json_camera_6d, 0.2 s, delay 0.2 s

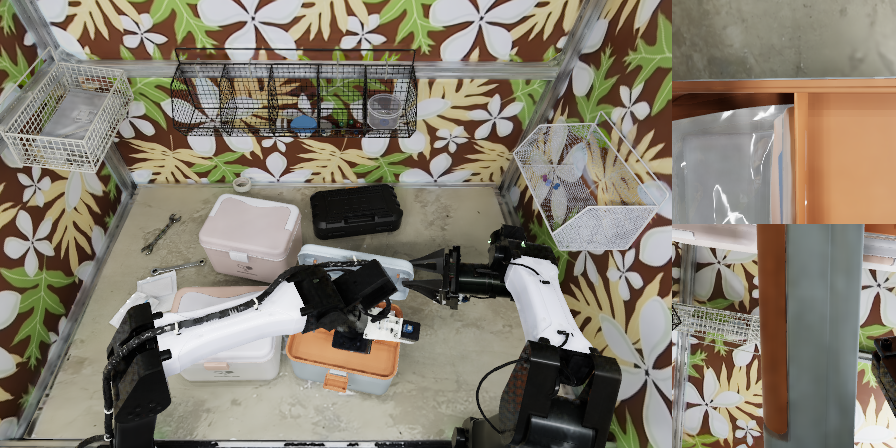R 139 93 736, -95 -4 30, -20 85 -49, 40. L 63 210 765, 36 44 82, -21 90 -39, 1. Camera 876, 0 -63 -78
{"right": {"position": [0.139, 0.093, 0.736], "rotation": [0.235, 0.529, 0.816, -0.196, 0.848, -0.493], "gripper": 0.040}, "left": {"position": [0.063, 0.210, 0.765], "rotation": [0.907, 0.036, -0.419, -0.214, 0.897, -0.386], "gripper": 0.001}}

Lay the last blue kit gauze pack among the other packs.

{"right": {"position": [0.139, 0.093, 0.736], "rotation": [0.235, 0.529, 0.816, -0.196, 0.848, -0.493], "gripper": 0.039}, "left": {"position": [0.053, 0.182, 0.707], "rotation": [0.917, 0.039, -0.398, -0.211, 0.893, -0.397], "gripper": 0.000}}
